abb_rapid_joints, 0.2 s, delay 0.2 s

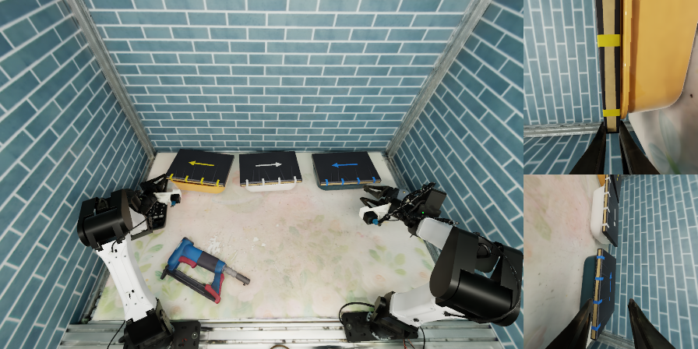R joints -29 87 39 10 -62 -116, 364 -340 154, 76 58 -29, 32 6 95, 48. L joints 23 137 60 74 44 92, 525 398 77, 93 -36 -4, -4 1 -100, 18. Camera -74 39 800, 64 -3 -77, -5 -100 1
T_ROB_R: MoveAbsJ [-29.5,86.6,39.0,9.9,-61.9,-116.2], vmax, fine, tool0;
T_ROB_R: g_MoveTo 48.1;
T_ROB_L: MoveAbsJ [23.0,136.5,60.0,73.6,43.5,91.6], vmax, fine, tool0;
T_ROB_L: g_MoveTo 18.3;

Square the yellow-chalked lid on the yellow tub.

T_ROB_R: g_MoveTo 48.4;
T_ROB_L: MoveAbsJ [23.4,135.6,57.8,74.7,43.6,92.5], vmax, fine, tool0;
T_ROB_L: g_MoveTo 0.0;
